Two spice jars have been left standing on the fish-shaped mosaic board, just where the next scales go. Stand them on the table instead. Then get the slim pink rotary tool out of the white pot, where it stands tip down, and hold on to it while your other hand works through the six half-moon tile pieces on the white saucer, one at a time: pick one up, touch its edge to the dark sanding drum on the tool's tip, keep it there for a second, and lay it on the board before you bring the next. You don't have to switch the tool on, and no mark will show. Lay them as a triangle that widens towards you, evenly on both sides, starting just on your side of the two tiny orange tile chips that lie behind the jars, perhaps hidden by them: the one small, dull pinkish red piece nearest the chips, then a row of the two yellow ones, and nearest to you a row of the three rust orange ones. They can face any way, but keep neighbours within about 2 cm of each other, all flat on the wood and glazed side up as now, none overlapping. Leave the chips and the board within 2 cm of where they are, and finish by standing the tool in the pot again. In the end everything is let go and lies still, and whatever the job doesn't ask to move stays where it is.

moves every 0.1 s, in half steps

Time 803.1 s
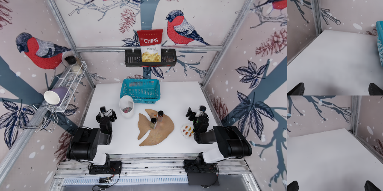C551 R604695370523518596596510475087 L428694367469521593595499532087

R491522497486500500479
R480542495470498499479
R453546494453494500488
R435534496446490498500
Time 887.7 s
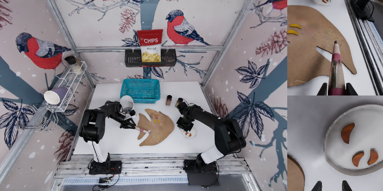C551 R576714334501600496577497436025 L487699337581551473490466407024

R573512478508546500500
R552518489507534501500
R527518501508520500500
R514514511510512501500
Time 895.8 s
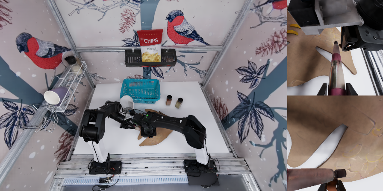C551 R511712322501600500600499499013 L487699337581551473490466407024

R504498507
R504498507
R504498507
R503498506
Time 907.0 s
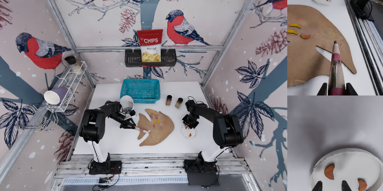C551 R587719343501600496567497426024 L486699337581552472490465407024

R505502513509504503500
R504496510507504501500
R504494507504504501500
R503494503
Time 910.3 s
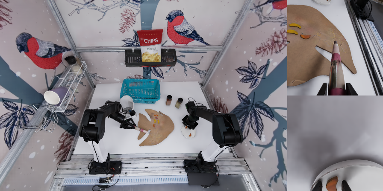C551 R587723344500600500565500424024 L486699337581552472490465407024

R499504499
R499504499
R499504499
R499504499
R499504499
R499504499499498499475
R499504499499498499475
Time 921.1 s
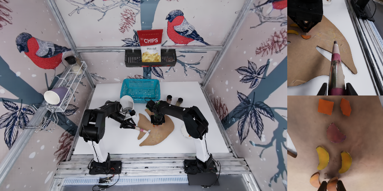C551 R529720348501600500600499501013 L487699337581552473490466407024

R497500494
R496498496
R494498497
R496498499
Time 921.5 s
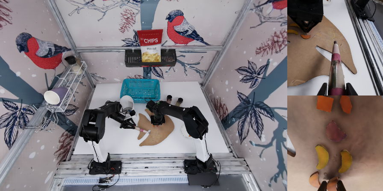C551 R529720348501600500600499501013 L486699337581552473490466407024

R496496499
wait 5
R501502501
R501508501
R501514501
R501518501
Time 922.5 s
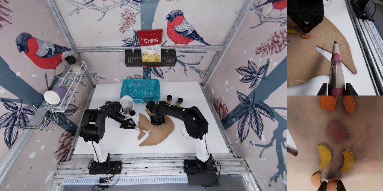C551 R528720348501600500600499501013 L487699337581552473490466407024

R503520500
R503520500
R503518500499500499514
R504514498499500499507
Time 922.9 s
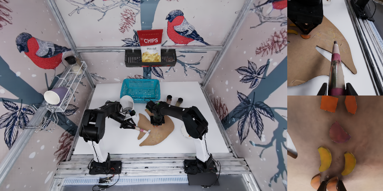C551 R528721348500600500600500501018 L487699337581552473490466407024

R504512498499500499505
R504510498
R504494498
R504478498
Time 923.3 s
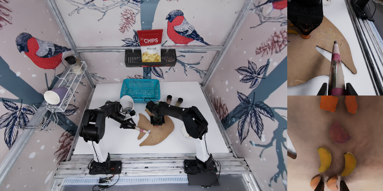C551 R528721348500600500600499501020 L487699337581552473490466407024

R504454498
R501434501
R511438500501506501510
R527452492503510503510
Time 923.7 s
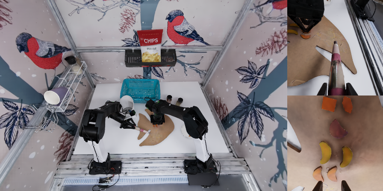C551 R529717348502600499600498501026 L487699337581552473490466407024

R566464477501520501506
R595470469501530501500
R625472470504542504500
R638474474509548505500
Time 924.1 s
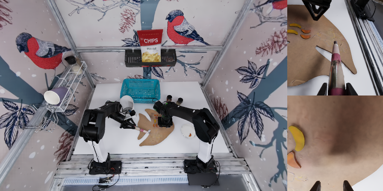C551 R545716340504600495599496487029 L487699337581552473490466407024

R641476471510552507500
R641480471511552505500
R639484470511552505494
R641486468510550504494
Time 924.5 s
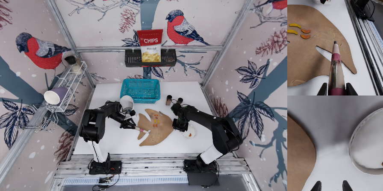C551 R569714333502600496591497459025 L487699337581552473490465407024

R629494471509544503500
R617502473507538501500
R586514480507524501500
R560520486507514501500
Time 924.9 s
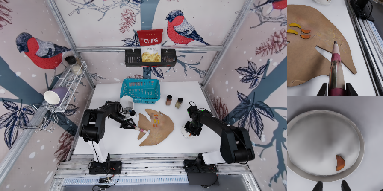C551 R588716327501600496579497439024 L487699337581552472490465407024

R531518499507504501500
R514514508510498501500
R505504513510496501500
R504502510507498501500
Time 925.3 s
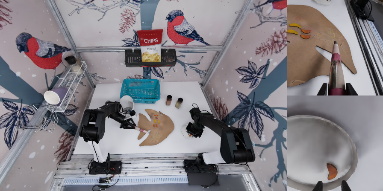C551 R590719327500600498579498438024 L487699337581552472490465407024

R503496508
R503496506
R504496504
R504496504
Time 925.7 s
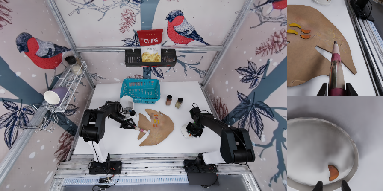C551 R590719327500600498579499438024 L487699337581552473490465407024

R503496503
R503496503
hold
hold
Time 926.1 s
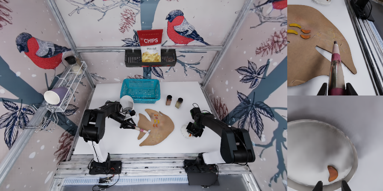C551 R590719328500600499579499438024 L487699337581552473490465407024

hold
hold
hold
hold
R500508500
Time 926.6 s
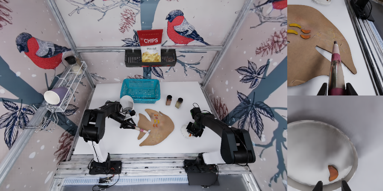C551 R590719328500600500579500439024 L487699337581552473490465407024

R501516501
R503520500
R501520501
R500518500
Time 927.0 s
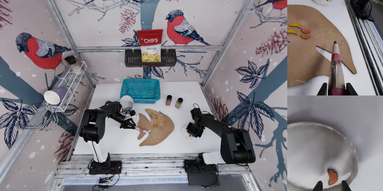C551 R591720328500600501579501438024 L487699337581552473490465407024

R500518500
R500518497
R500518497
R500518497
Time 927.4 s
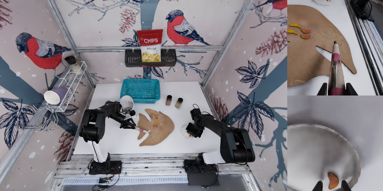C551 R591722328500600502579501438024 L487699337581552473490465407024

R500516497
R500514497
R500512497
R501510496
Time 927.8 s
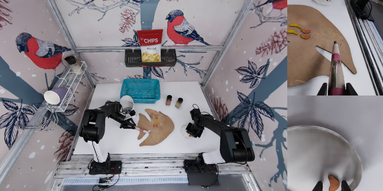C551 R591722329500600502579501438024 L487699337581552473490465407024

R500510494
R500510494
R500508494
R500504497
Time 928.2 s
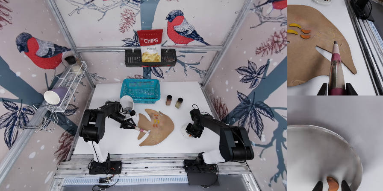C551 R591723328500600500579500438024 L487699337581552473490465407024

hold
hold
R499502499500500500476
R499502499500500500476
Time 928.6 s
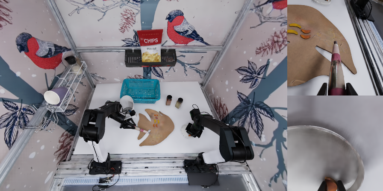C551 R590723328499600501579501438012 L487699337581552473490465407024

R501502496499500499488
R501502496499500499488
R501502496499500499488
R501502496
R501502496
R501484496
R501468496
R501460496
R499454501
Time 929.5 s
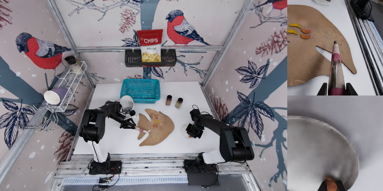C551 R591722326500600497579498438012 L487699337581552473490465407024

R478446512506496500490
R458442512507492498490
R420442506508482500490
R391444501508478500490
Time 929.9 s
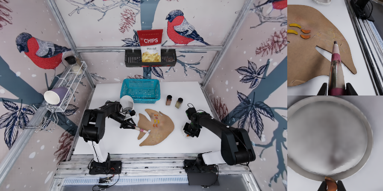C551 R582717326500600497585498447013 L487699337581552473490465407024

R368452496507476501490
R357456496507478501490
R351462497504480501490
R348468494503480500490
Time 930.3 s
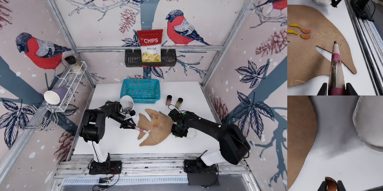C551 R559713323501600498594498466013 L487699337581552473490465407024

R347468495504480501490
R346466494504480501490
R346466494504478501490
R346466491504476501490
